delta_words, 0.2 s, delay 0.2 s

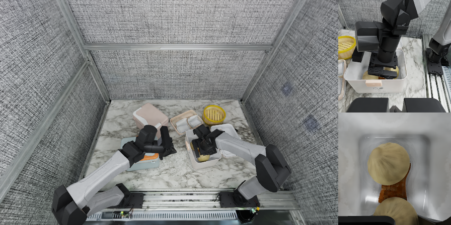R 209 842 347, -4 97 24, 97 -1 22, 69. L 27 682 302, 89 43 16, 18 -2 -98, 0. Camera 900, 0 77 63, 100 0 0

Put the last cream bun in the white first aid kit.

R right 0 tipaway 0 open 4 L right 0 tipaway 0
